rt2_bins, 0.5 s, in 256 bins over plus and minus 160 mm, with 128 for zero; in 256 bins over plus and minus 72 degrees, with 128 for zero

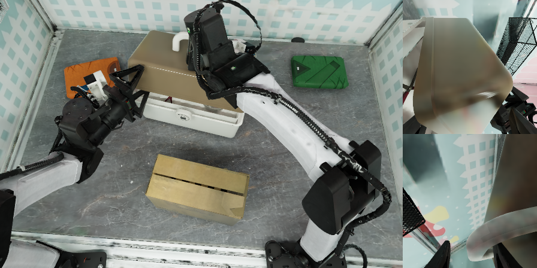R 496 -49 281, 86 16 -48, -50 17 -85, 43. L 416 92 216, 79 -61 -4, 5 -1 100, 90. Camera 19 -34 807, 39 -2 -92, -4 -100 1

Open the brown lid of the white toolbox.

0 128 128 129 128 128 127 76 128 128 128 128 128 128 1
